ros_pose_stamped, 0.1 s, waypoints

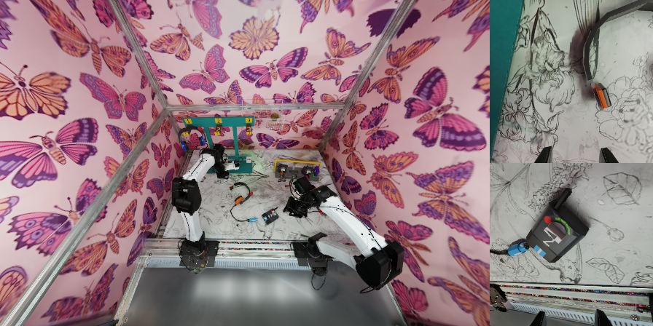R 151 -169 140, 0 40 -92, -35 -86 -37, 33. L 389 182 129, 10 -24 -96, -95 -30 -3, 33. Camera -107 35 872, 63 3 -78, 2 -100 -2
right_pose: {position: {x: 0.1513, y: -0.1690, z: 0.1401}, orientation: {x: -0.963, y: 0.175, z: 0.038, w: 0.201}}
right_gripper: {position: 0.0333}
left_pose: {position: {x: 0.3888, y: 0.1822, z: 0.1287}, orientation: {x: 0.797, y: -0.589, z: 0.114, w: 0.067}}
left_gripper: {position: 0.0326}

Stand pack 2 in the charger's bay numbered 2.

right_pose: {position: {x: 0.1291, y: -0.1852, z: 0.1321}, orientation: {x: -0.924, y: 0.330, z: 0.093, w: 0.169}}
right_gripper: {position: 0.0342}
left_pose: {position: {x: 0.3949, y: 0.1434, z: 0.1070}, orientation: {x: 0.731, y: -0.666, z: 0.113, w: 0.097}}
left_gripper: {position: 0.0339}
